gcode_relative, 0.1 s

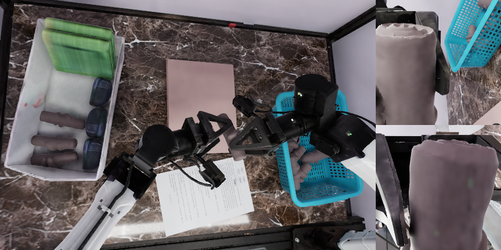R 304 -6 247, -34 91 -24, -24 -33 -91, 36. L 340 13 211, 24 -96 -12, -36 3 -93, 79. Camera 289 202 702, 13 -22 -97, -2 -98 22

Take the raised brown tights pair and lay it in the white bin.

T1 G91 G1 X0.0 Y0.0 Z0.0 A0.0 B0.0 C0.0 S0.0
T2 G91 G1 X0.6 Y-2.2 Z0.1 A0.0 B0.0 C0.0 S80.0
